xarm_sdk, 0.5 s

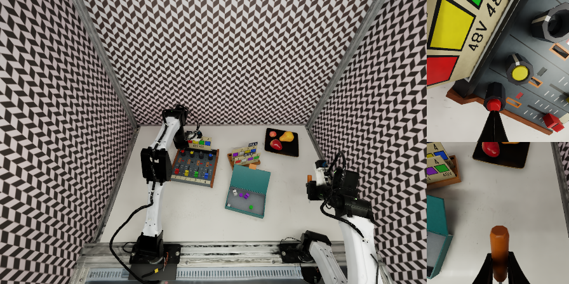R 214 -333 184, 65 0 -76, 0 -100 0, 15. L 479 235 98, 5 0 -100, -94 -34 -5, 0. Camera -123 71 879, 64 0 -77, -1 -100 0
right.set_servo_cartesian([214.3, -332.9, 184.2, 179.8, -40.7, 0.2])
right.set_gripper_position(141)
left.set_servo_cartesian([479.3, 234.7, 97.8, -177.3, -1.2, -70.0])
left.set_gripper_position(0)

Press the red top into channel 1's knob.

right.set_servo_cartesian([214.2, -333.0, 184.3, 179.8, -40.8, 0.2])
right.set_gripper_position(0)
left.set_servo_cartesian([474.5, 237.4, 75.9, -178.8, -0.4, -70.0])
